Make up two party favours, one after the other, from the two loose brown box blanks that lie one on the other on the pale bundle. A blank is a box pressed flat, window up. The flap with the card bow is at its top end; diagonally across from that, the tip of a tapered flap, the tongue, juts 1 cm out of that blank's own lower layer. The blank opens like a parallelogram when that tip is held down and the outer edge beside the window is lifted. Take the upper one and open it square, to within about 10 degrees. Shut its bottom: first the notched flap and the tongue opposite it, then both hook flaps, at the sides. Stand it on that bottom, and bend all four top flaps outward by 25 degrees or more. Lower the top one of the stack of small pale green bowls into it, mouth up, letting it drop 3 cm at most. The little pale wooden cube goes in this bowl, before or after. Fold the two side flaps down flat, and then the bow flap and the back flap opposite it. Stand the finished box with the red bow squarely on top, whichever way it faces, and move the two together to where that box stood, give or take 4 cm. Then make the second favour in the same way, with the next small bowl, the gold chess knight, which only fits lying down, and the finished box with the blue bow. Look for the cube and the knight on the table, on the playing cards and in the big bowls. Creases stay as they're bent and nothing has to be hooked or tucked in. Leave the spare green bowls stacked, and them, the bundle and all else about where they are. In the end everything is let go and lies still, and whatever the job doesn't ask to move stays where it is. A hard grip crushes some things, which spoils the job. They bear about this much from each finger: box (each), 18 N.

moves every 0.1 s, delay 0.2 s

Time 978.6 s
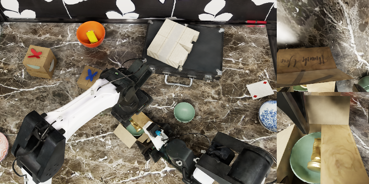C566 R501727313434536566570498571083 L497714324520598500572485568075

L502498500
L501497502
L500497501
hold
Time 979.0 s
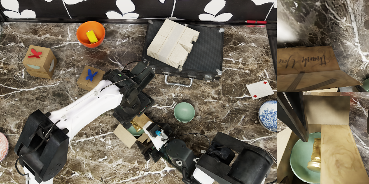C566 R501727313434536566570498571083 L497716323520598499573486567075

hold
hold
L498485500
L498470502
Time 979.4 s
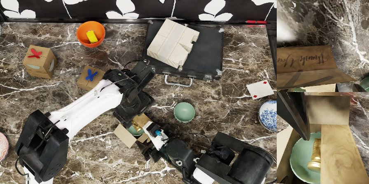C566 R501727313434536566570498571083 L498715323520598500573486567075

L497460503
L496470501504522500483
L494486495508544501483
L493497493511562502473
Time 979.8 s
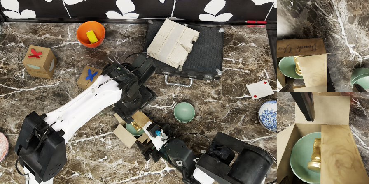C566 R501727313434536566570498571083 L499707325521598501573484566072

L495498496514572501482
L496498498516577500473
L498498499517580499482
L498498500517581498475
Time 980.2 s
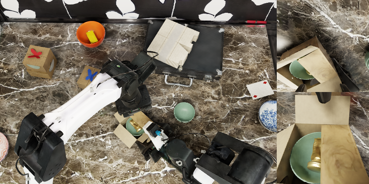C566 R501727313434536566570498571083 L498705324520598499596480518037

L499497500517582498484
L496498496516559497493
L493499492514537496500
L486500484514518493500
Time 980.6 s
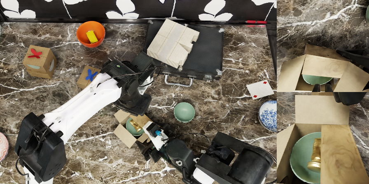C566 R501727313434536566570498571083 L497706324521598496582481446007

L486493482518509489500
R500500500500500500504 L486489483522504485500
L489489485525501483500
R500500500500500500509 L489492486526500482500
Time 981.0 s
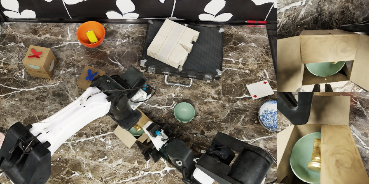C566 R501727313434536566570498571083 L489710315521598499569484430007

R501500500500501500507 L490494484527499481500
L498491494522499484500
R501499500 L499491496523498483500
R501498500 L498493496524498482500
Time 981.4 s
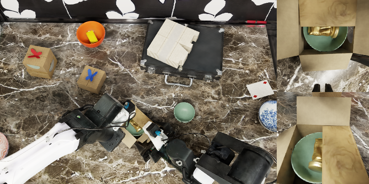C566 R500727313434536566570498571092 L480711304532593516568489427007

R501495500 L494502490525498482500
R501493501 L496501493525499482500
R501490501 L503498502525499482500
R500491501 L505496506524499482500
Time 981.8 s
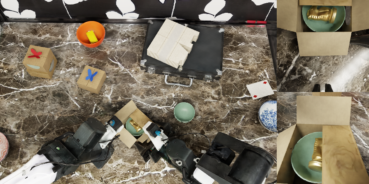C566 R501726313434536566570498571092 L474715297543585532568494427007

R500494500 L507494508522499483500
R500496500 L508492509521499484500
R500499501 L510490510518500486500
R501501501 L510489510516500487500
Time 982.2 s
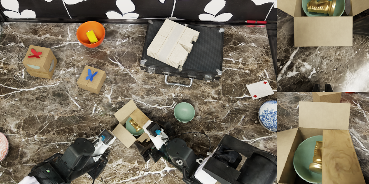C566 R501724313434536566570498571092 L471721294551574545568498426007

R500504502 L510489511514500488500
R500508501 L510490510512500489500
R500507501 L510491509510500491500
R500502501 L510491508509501492500
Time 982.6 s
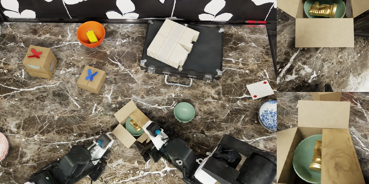C566 R501725313434537566570498571092 L471723295555566551568500427007

R499496502502501502500 L510490508509501492500
R499496502 L508491507508501492500
R500498502 L507491506508501493500
R500498502 L507491506508501493500
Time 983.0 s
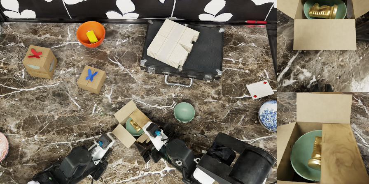C566 R501727313434537565570498571092 L472725296556564553568500427007

L507491506508501493500
L507492506507501494500
L507491506507501494500
L507491506507501493500
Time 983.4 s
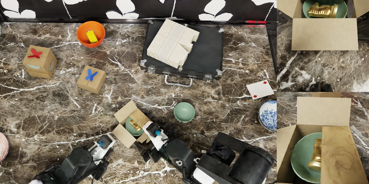C566 R501726313434536566570498571092 L473727296557563554568500427007

L506491505507501493500
L506492505507501494500
L506489505507501494500
L506488505507501494500
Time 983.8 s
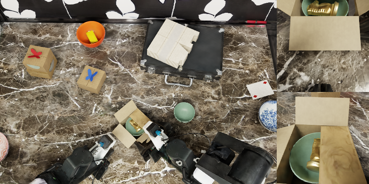C566 R501726313434536567571498571092 L473728297557562554568500427007

L505487504507501494500
L504489503506501495500
L503490502506501495500
L503490502505501496500
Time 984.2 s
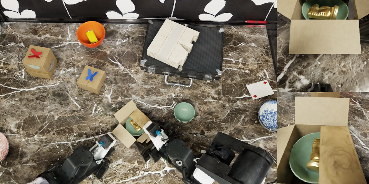C566 R501726314435536567571498571092 L474728297558560555568500427007

L503491502505501496500
L504491503504501496500
L503492502503501497500
L502495501
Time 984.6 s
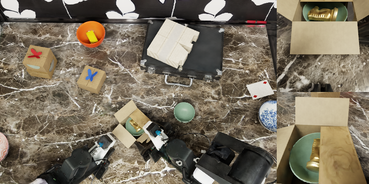C566 R501726314435536567571498571092 L474727297559558556568500427007

L501497500
hold
hold
hold
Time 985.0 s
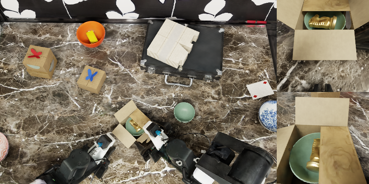C566 R501726314435536567571498571092 L475725298561555557568501427007

hold
hold
L500502499
L500502499
L500502499
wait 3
R500501499500500500495
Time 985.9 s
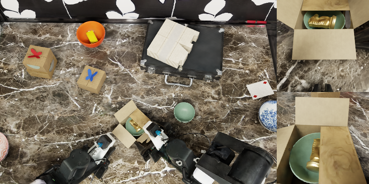C566 R501726314435536567571498571092 L475725298561555557568501427007

R500501500500500500495
R500500500500500500494
R500499500500499501494
R500498500500500501494
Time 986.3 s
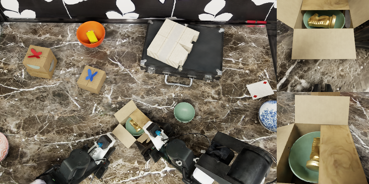C566 R501727313435536567571498571088 L475725298561555557568501427007

hold
hold
hold
hold
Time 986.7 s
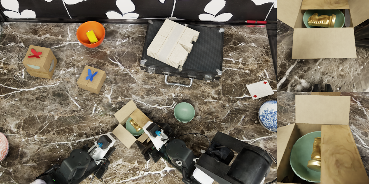C566 R501727313434536566571498571083 L475726298561556557568501427007

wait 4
L501499502
L502499503
L503499504502500499500
L506497506503500498500
L507495508504500497500
L508492510504500496500
L509489511505500496500
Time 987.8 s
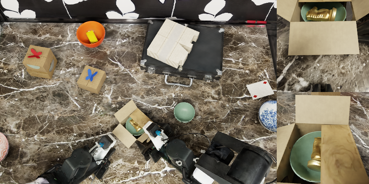C566 R501727313434536566571498571083 L475728298560558556568501426007

L510488511505500495500
L509490511505500495500
L508492511505500496500
L508492511505500496500
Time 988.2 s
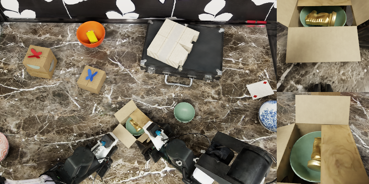C566 R501727313434536566571498571083 L477728299561556556567501426007

L508489513505500495500
L508490513505499495500
L508491513505499495500
L508492512505500496500
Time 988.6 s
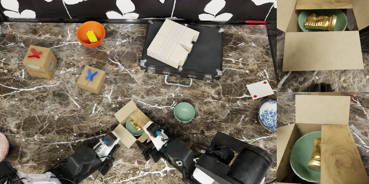C566 R501727313434536566571498571083 L478728301562555556567501426007

L508491512505500496500
L506490510505500496500
L504491507504500497500
L503489506503499497500
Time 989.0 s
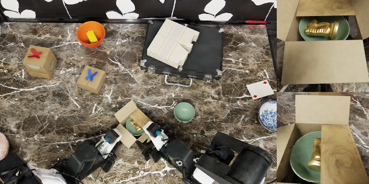C566 R501727313434536566571498571083 L480728303563553557567501426007

L503487506502499498500
L504481507500499499500
L504477506499499500500
L503479505495499502500
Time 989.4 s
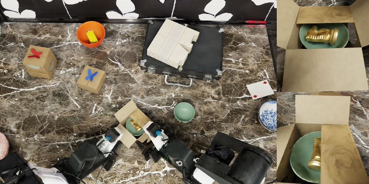C566 R501727313435536567571498571083 L481726304564551558567501426007

R498501498 L503481505492500504500
R497501497 L503485504487500506500
R497501498 L500491502483500507500
R497501498 L498498499478500508500
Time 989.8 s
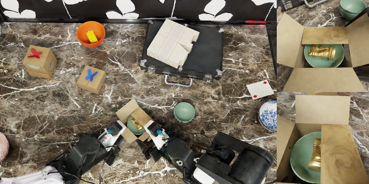C566 R502726314436536568572498569083 L485717307564551558567501425007

R498501498 L497500497475501508500
R498501498 L498499496473501507500
R498501499 L500500495472502507500
L498507491477501506500
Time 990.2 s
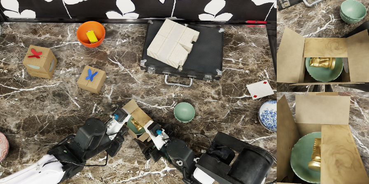C566 R501726314435536567572498570083 L487711311561563548566493425007

L495511488483501505500
L493512486489500503500
L494509491493499502500
L496504496495499500500
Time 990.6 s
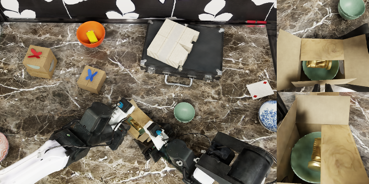C566 R501726314435536567571498570083 L488710311558573536565484426007

L497503498497499500500
L498502499
hold
hold
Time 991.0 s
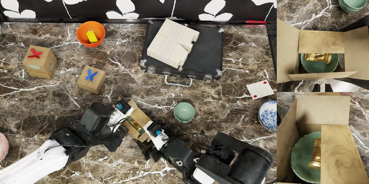C566 R501726314435535567571499570083 L487711310557575533566482427007

hold
R501501500
R501501500
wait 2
L501500501496500502500
L503500502492501503500
L505499504486503506500
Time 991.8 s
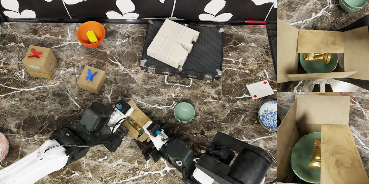C566 R501726314434535567571499570083 L486711310557576532566481427007

L507498503482505508500
L506500501479506510500
L504504496477508511500
L500510492475509512500
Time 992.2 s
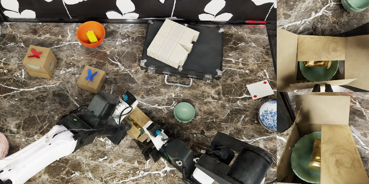C566 R501726314434535567571499570083 L490710314553582522566476429007

L498512490476509512500
L496510487481508510500
L494509485485507508500
L494508486488507507500
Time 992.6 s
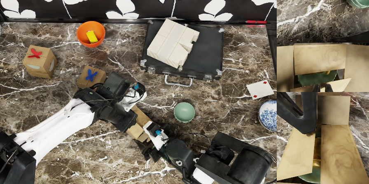C566 R501726314434536567571499570083 L493712317545589501566468432007

L496509490490506507500
L497510493491506507500
L497508493492505506500
L496505492494504504500
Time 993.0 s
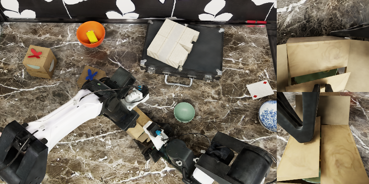C566 R501726314434536567571499570083 L493714316538592490565466432007

L496502492496503502500
L497500493497503502500
L497500493498503501500
L497500493498502501500
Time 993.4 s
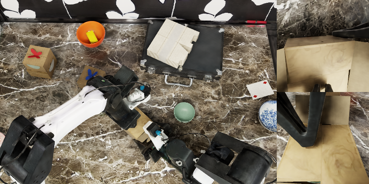C566 R501726313434536567571499571083 L493716316536592487565465432007

L498500495
L499500496
L500500497
hold
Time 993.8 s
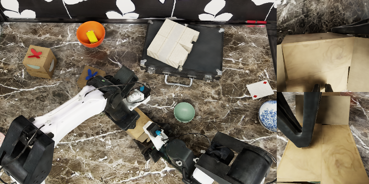C566 R501726313434536567571499571083 L492716315535593485564465432007

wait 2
L501492503
L501483506
L503468513
L503458519
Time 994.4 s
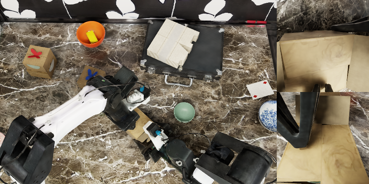C566 R501726313434536567571499571083 L492715315534593484564465432007

L490467525
L476483526497500502500
L473498516495500504500
L471505516495501504500
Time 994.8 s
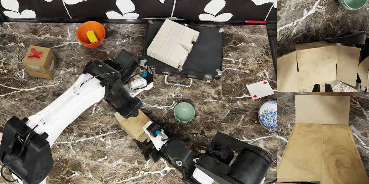C566 R501727313434536567571499571083 L494702323538592488563465430007

L472503518497502502500
L477501519
L481510516
L486520511
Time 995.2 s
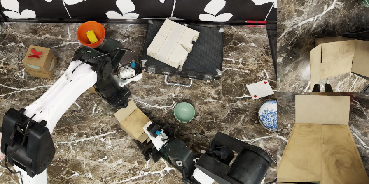C566 R501727313434536567571499571083 L485702330535592485564465432007

L494532505
L498542501
L503535498
L508523498
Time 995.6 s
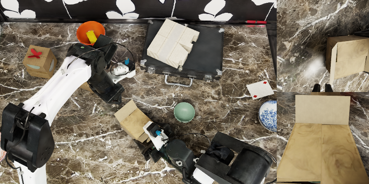C566 R501727313434536567571499571083 L481707332535592484564464432007

L516502495
L521488490
L526485481
L527484477
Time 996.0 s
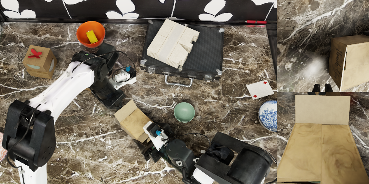C566 R501727313434536567571499571083 L482714331534592483563464431007

L519486483502497499500
L516492486502497499500
L514497489502496500500
L514500489501496500500
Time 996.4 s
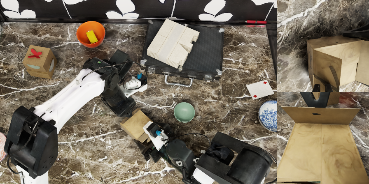C566 R501727313434536567571499571083 L490711323533592481562464430007

L513499491502497499500
L509496496503497499500
L504494500503497499500
L502495503503497499500
